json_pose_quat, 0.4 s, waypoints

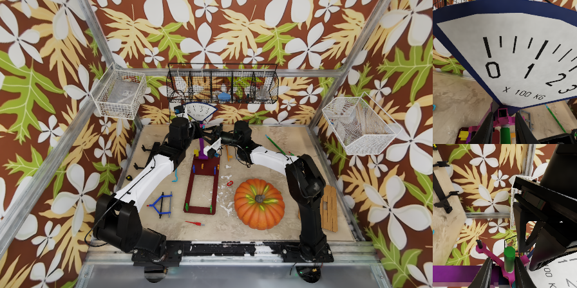R 429 129 279, 29 96 -1, 3 0 100, 25. L 452 159 316, 93 -22 -29, -9 -91 40, 24. Camera -118 66 881, 63 0 -78, 0 -100 0
{"right": {"position": [0.429, 0.129, 0.279], "rotation": [0.093, 0.116, 0.701, 0.697], "gripper": 0.025}, "left": {"position": [0.452, 0.159, 0.316], "rotation": [0.195, 0.800, 0.078, 0.562], "gripper": 0.024}}

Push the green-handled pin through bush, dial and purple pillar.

{"right": {"position": [0.422, 0.135, 0.284], "rotation": [0.091, 0.097, 0.697, 0.704], "gripper": 0.026}, "left": {"rotation": [0.198, 0.799, 0.082, 0.562], "gripper": 0.025}}
